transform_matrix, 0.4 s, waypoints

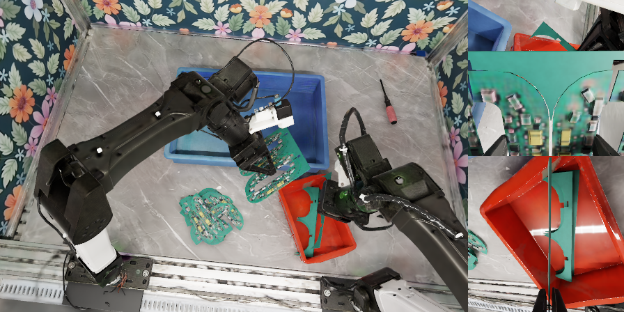R 171 -182 133, 4 23 -97, -17 -96 -24, 2. L 249 -38 194, -27 -69 -67, -81 -22 54, 68. Camera -10 16 824, 38 2 -92, 10 -99 2
right matrix: 0.985 -0.165 0.043 0.171 -0.171 -0.957 0.234 -0.182 0.002 -0.238 -0.971 0.133; gripper: 0.002
left matrix: 0.521 -0.811 -0.268 0.249 -0.691 -0.216 -0.690 -0.038 0.502 0.544 -0.672 0.194; gripper: 0.068

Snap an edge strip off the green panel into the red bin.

right matrix: 0.985 -0.170 0.024 0.167 -0.171 -0.958 0.230 -0.184 -0.016 -0.231 -0.973 0.130; gripper: 0.000
left matrix: -0.348 -0.904 -0.250 0.252 -0.583 0.417 -0.697 -0.040 0.734 -0.097 -0.672 0.199; gripper: 0.064
